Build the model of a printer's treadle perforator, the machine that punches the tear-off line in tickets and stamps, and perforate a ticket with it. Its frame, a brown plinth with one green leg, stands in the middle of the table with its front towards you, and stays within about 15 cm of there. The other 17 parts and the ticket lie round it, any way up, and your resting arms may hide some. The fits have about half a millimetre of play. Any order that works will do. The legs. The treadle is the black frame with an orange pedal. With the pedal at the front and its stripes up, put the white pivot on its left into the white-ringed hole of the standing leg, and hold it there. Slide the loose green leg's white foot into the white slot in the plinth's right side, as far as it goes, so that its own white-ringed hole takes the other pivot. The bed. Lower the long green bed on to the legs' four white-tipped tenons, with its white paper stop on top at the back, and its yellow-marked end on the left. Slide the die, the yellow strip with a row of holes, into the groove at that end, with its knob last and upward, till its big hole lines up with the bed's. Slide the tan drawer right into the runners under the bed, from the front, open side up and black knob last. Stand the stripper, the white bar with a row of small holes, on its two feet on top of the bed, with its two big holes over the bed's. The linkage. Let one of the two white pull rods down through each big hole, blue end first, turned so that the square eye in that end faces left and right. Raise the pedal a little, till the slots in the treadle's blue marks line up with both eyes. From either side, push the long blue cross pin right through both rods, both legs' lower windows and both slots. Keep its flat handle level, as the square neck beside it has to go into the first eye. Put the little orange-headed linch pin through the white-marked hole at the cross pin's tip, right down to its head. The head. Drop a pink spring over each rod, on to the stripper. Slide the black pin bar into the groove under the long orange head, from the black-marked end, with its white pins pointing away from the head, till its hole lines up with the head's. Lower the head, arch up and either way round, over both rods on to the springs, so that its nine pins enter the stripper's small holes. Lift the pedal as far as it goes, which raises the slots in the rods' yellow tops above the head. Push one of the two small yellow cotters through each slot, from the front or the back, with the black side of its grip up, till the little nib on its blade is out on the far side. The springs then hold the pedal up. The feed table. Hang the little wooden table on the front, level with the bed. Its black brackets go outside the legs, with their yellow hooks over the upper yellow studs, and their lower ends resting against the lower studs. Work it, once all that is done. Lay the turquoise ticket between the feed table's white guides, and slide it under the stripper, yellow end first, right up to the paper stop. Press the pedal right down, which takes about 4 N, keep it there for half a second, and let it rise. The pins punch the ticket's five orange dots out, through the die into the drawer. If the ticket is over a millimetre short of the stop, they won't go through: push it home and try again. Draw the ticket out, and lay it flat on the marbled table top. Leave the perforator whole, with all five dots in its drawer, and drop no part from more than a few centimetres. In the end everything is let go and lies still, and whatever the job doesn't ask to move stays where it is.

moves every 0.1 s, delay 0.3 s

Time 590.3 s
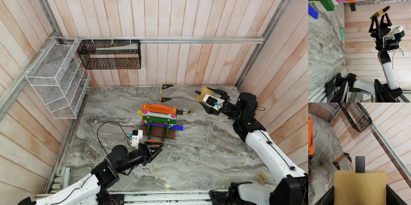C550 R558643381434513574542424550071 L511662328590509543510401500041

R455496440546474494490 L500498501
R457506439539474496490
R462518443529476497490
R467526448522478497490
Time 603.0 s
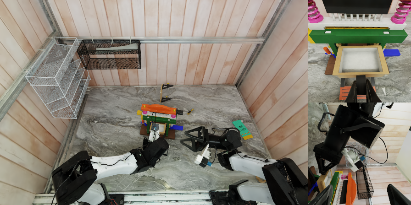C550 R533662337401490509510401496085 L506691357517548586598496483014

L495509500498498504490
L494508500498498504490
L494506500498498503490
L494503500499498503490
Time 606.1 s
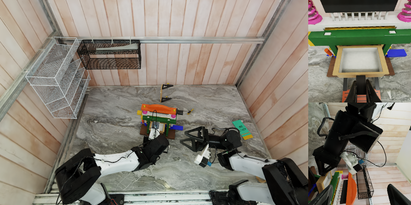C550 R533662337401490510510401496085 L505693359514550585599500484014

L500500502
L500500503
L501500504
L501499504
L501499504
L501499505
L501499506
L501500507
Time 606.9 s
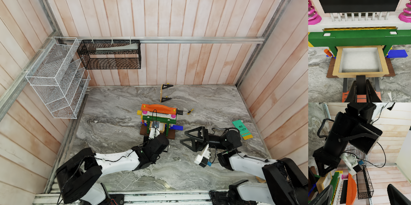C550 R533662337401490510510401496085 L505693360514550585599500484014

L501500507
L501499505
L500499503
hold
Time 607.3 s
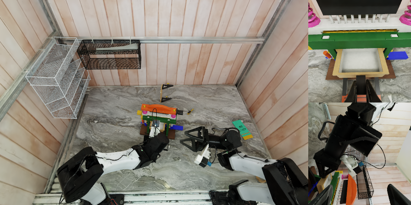C550 R533662337401490510510401496085 L506693362514550585599500484014

hold
hold
L503499506500501500490
L506499510501503500490
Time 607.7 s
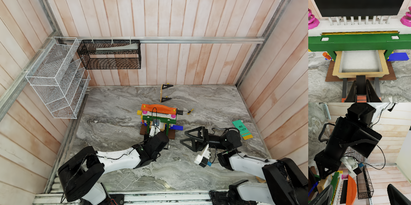C550 R533662337401490510510401496085 L506693363514550585599500484014

L506499516
L506499516
L505499512
L505499510500501500490
L504499509
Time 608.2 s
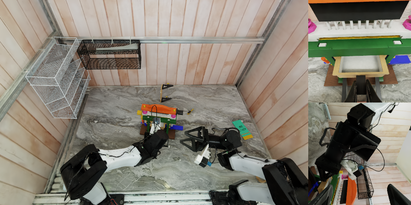C550 R533662337401490510510401496085 L506693366514550586599500483014

L504499509
L503499508
L502499508500500500490
L502499509
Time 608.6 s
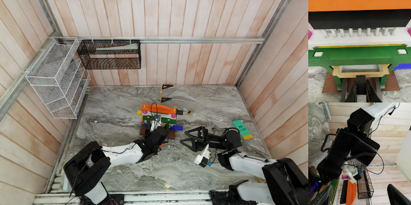C550 R533662337401490510510401496085 L507693370514550586599500483014

L501500508
L501500505
L501500503
L501500503
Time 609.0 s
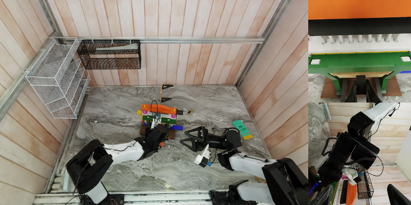C550 R533662337401490510510401496085 L507693372514550585599501484014

L501499503
L501499503
L501499503
L501500503
L501500503
L501499503
L501499503
L501500503
L501499503
L501500503
R502519512481502494500 L501499502500500500514
R504538523461503488500 L502500501
R510538537450506488494 L501500500500500500512
R513529544448508490494 L500503495
R518523547447510493492 L498499487
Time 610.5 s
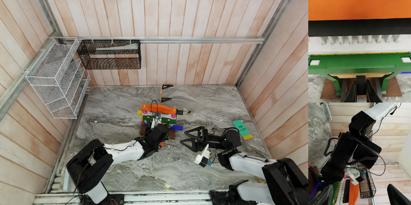C550 R533665339401493512507400504085 L508693373514550586599500484020

R520520546447512494495 L497494479
R523519543446513495493 L495490472
R524519539446514496500 L492487468
R524522535445516496494 L490493473
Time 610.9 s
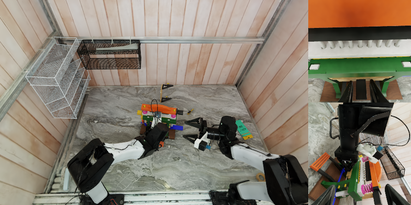C550 R538672355403510523502411546077 L508692374514550586599500484026

R524525531445517496500 L488503481498497502500
R524528528445518494493 L487511486497497503500
R525530526445519492495 L487513487497497504500
R521533529449518489492 L489511488497498503500
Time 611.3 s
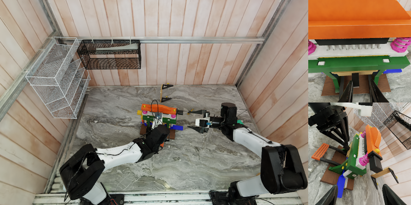C550 R547675371409528532510441580069 L509686369517547587598498482026

R517535532453518487494 L489510488497498503500
R495533545467512489490 L492507490498498502500
R477529557479506492493 L495502494
R457532548485500493493 L498499498
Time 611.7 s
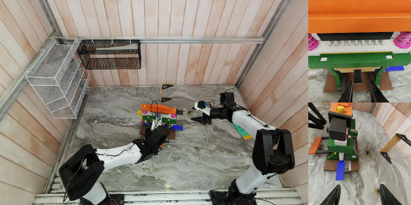C550 R554683385420551531524481595059 L508688367515548586598499483026

R445536533487497494500
R447534514489496495495
R452529508492496496500
R461520506496497498500
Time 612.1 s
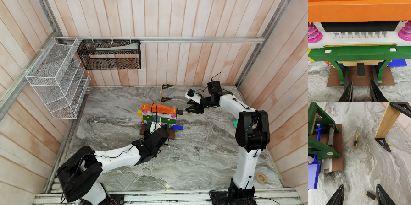C550 R549694405428565525530497595049 L506689365514550586599500484026

R466514506498497499500
R470510504500497500500
R471507504501497501500
R473506502501497501500
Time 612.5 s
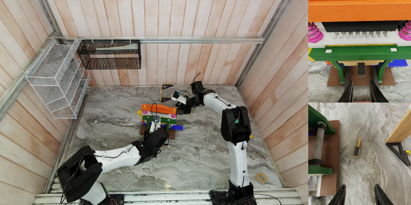C550 R534705408432571517525501597045 L506689365513550586599500485026

R473505503502496502500
R479501503502497502500
R485498502501498503500
R490496502500499503500
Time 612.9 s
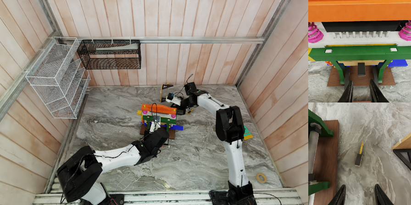C550 R528709409433573515522500597045 L506689365513550586599500485026

R492495502500499503500
R492495502500499503500
R492496500500499503500
R492497499500499503500
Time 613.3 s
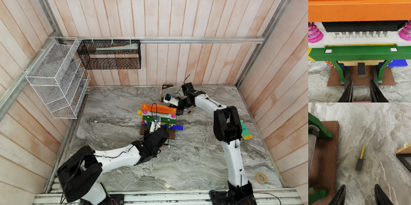C550 R525710409434573515521499598045 L506689365513550586599500485026

R493498498499498503500
R494498498499498503500
R496499498
R499499498
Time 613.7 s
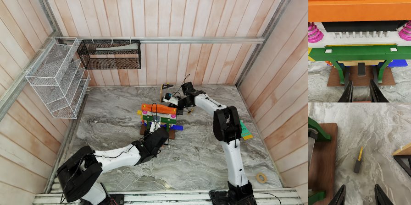C550 R525709410433573516522498598045 L506689365513550586599500485026

R499499498
hold
hold
hold
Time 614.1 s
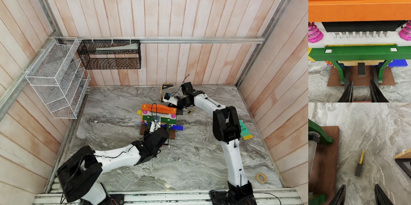C550 R523709410432571515520499598045 L506689365513550586599500485026

hold
R495506502
R489511504501500499500
R486514505
R486514505
R489511506
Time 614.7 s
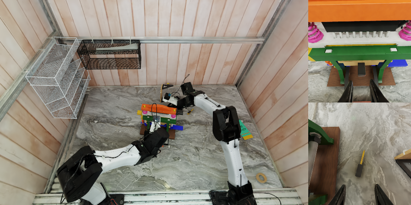C550 R523709410431571514520500598045 L506689365513550586599500485026

R492507509503502500500
R496504509503502499500
R496504508503502499500
R496505507502501499500
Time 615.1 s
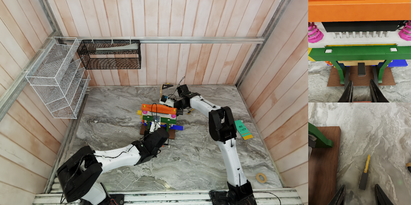C550 R518714409431571512518502598045 L506689365513550586599500485026

R495506506
R495507505
R497506504
R498503505502501498500
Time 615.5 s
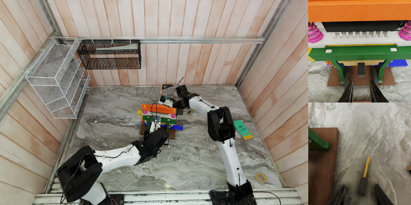C550 R516715410430571512519501598045 L506689365513550586599500485026

R500502505502501498500
R501502505502501498500
R501502504502501498500
R501502504502501498500
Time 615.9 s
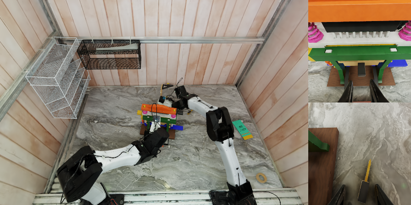C550 R515717410430570512518501598045 L506689365513550586599500485026

R501502504
R501501503
R501500502
R500500502
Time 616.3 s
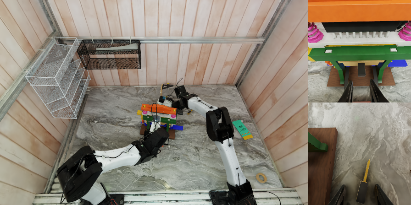C550 R515717410431571513519501598045 L506688365513550586599500485026

hold
R500500500500500500468
R500500500500500500468
R500500500500500500483
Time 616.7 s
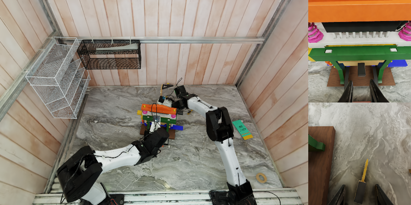C550 R515717411431572514519500598045 L506688365513550586599500485026

hold
hold
hold
hold
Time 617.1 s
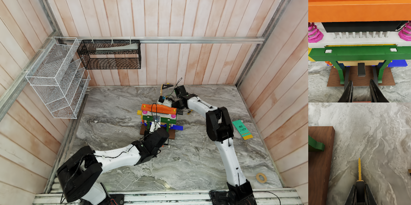C550 R515717411432572514519499598014 L506688365513550586599500485026

hold
R500500500500500500486
R500500500500500500486
R500500500500500500491
R500500500500500500491
R500500500500500500491
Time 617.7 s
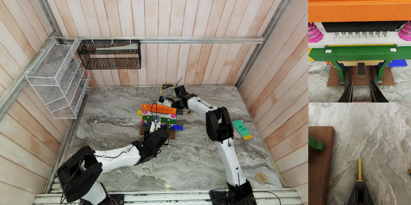C550 R515717411432572514519499598010 L506689365513550586599500485026

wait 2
R500491499
R500482499
R500474499
R500467499
R501472497
R501478496
R502483496
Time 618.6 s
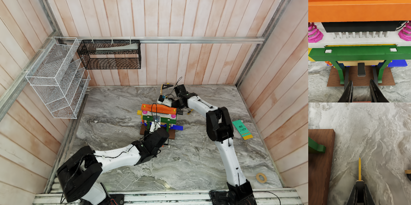C550 R515715412432572514519499598010 L506689365513550586599500485026

R501482497
R501481498
R501481499
R500481499
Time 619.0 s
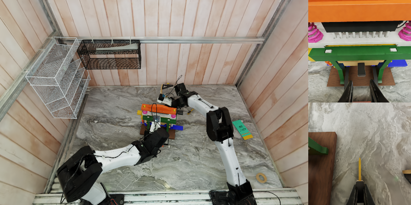C550 R515713411432572513519501598010 L506689365513550586599500485026

R500482500
R500486501
R500495500
R500503500
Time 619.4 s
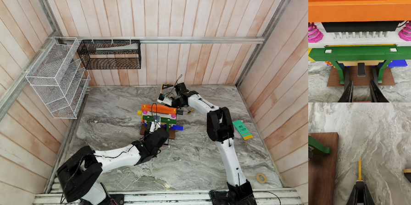C550 R516711411432572513519501598010 L506689365513550586599500485026

R500505499
R500505499
R500505500
R500505500
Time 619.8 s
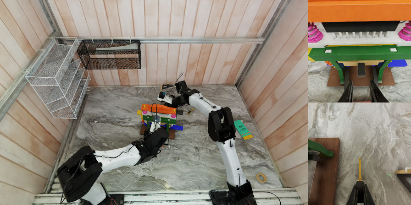C550 R515707411431571514519499598010 L506689365513550586599500485026

R500505500
R500504500
R500504500
R500504500
R500504500
R504497502499502499491 L496501498498499498500
R509490505499505498490 L493503497496498495500
R517483507498510496490 L490504496494497493500
R524476507496515493491 L489505495493497492500
R534464506494523490490 L487506494492496492500
R543449506493530488490 L487508493491496492500
R552436501493539486490 L487509492490496493500
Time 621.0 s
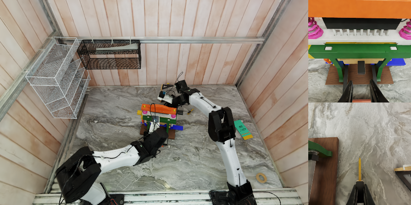C550 R517707411434574515523501597010 L506689365515551585599495485026

R558432494492544484490 L488510493490496493500
R558430482493548485491 L488510492489495493500
R555429475495549486491 L487512492489495493500
R549430465498551489491 L487511492489495493500
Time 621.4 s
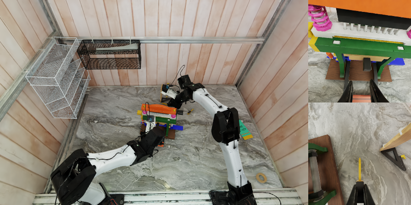C550 R526696412449583525548503588010 L503690364517555582598486489026

R540431458502551491491 L487511492489495493500
R532436450506552494491 L487512490487494492505
R530444446508553496491 L487514488485493491505
R530455442512556499491 L486518484481492490500
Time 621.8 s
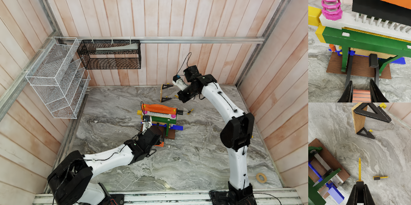C550 R540674405475589539582498557010 L500692363518560578597478495026

R530462442516558501491 L485521480478491488500
R517474439520550503491 L485525471470487485500
R504480439525541505491 L486528462463485482500
R480501445521522506491 L485526458458481481500
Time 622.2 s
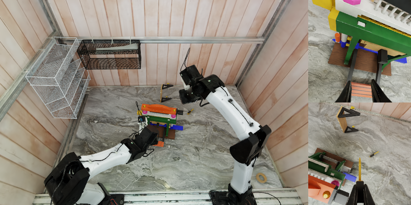C550 R543655387498585552598493516010 L497695360519568571595468505031

R461516455517508508491 L486519458456478480500
R466526477514504504491 L491507468459474478506
R476529492512505500491 L495499476462471478506
R487521507512508500491 L499495484464469478506
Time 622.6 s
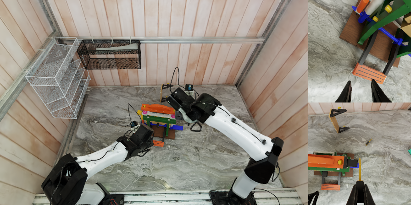C550 R537653363511577563599495489010 L492703352522584550586459531031

R491518514511509500491 L502496489464468480500
R493515518510508500491 L503500494464466482500
R493513517509506500491 L504502498464465485500
R497508514508504500491 L508506501466471489505
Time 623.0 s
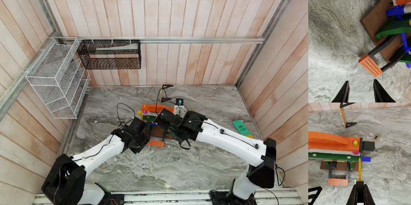C550 R528662357509573568599498489010 L490701349531590530562457566039

R500504511507504499491 L511509503469477492505
R503503509506504498491 L516512500474485494500
R504502508505503497490 L518513497478490494500
R505503507505503497491 L517511495481492495500
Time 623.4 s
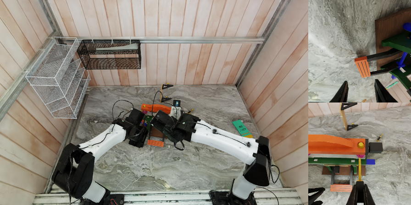C550 R524665360509571570599501486010 L492701353537591516532471590043

R505503507504503497491 L516509494483492496500
R505503506503503497491 L510506493487494498500
R504501504502502497491 L506503491489496499500
R503501502 L503501490491498499500
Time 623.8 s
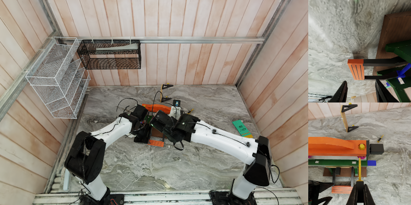C550 R524665360510569572599502485010 L497705357541591506521484597044

R502500501 L502501490492499499500
L502503489492499500500
L501503489492499500500
L501503490493499501500
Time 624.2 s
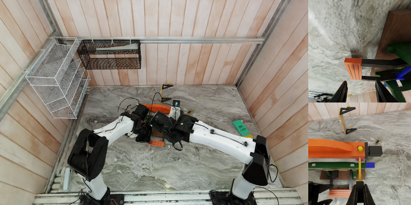C550 R525666362513567573599499484010 L498705357542590505517487598044

L500502492495500501500
L500501495497500500500
L499500498
hold
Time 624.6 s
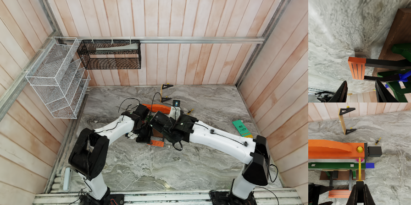C550 R525666362513567573599499483010 L499706356543591501516491598044

hold
hold
hold
L504510501
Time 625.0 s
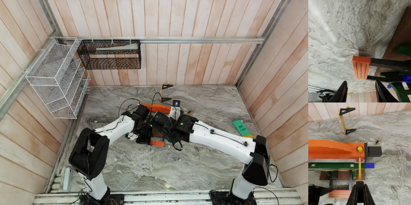C550 R525666362513567573599499483010 L499706354543590499516494599044

L509520502
L511525503
L511528501
L507519500501500500494
L504510501501499500494
L501505501502499500488
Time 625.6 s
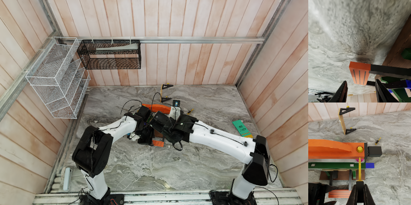C550 R525666362513567573599499483010 L501711355543590498516495599044

L500504500501499500490
L500504499501500500494
L499504500
L499503500
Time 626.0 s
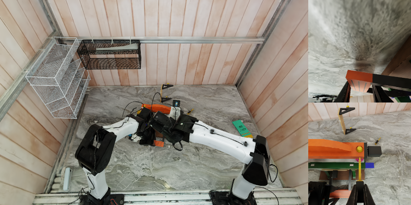C550 R525666362513567573599499483010 L503713355543590498516495599032

L499503500
hold
hold
L499500500501500501494
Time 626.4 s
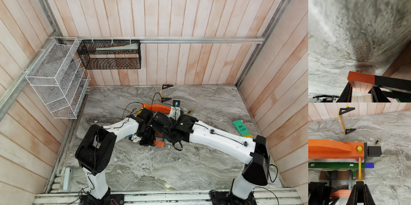C550 R525666362513567573599499483010 L503714355543590498516495599029

L499500500500500501494
L499500500500500501494
L499500500500500501504
hold
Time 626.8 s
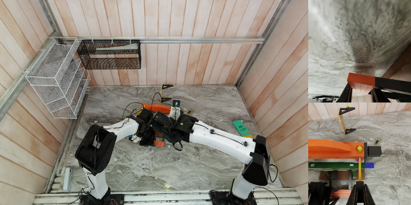C550 R525666362513567573599499483010 L503714355543590498516494599029

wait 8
L500490499
L499480497
L499471497
L499462498
L500457500
L499455501502500497500
L500460503502499497500
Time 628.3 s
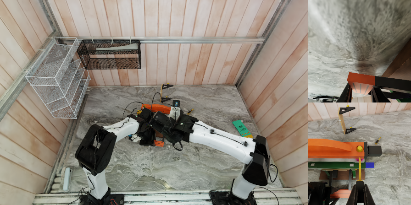C550 R525666361513567573599499484010 L502713355541591498516495599029

L500464504502499497500
L501472503502500497500
L501475503502500496500
L501478503503500496500
